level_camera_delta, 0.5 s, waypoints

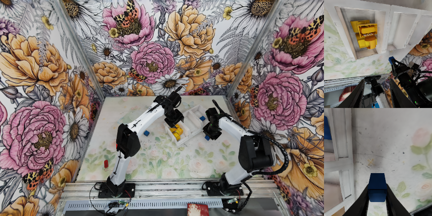R 320 818 443, 5 99 11, 65 5 -76, 31. L 107 704 464, 49 87 0, 75 -42 52, 50. Camera 887, 0 76 65, 100 0 0

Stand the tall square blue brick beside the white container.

R498534476485497505490 L500498502500500500501
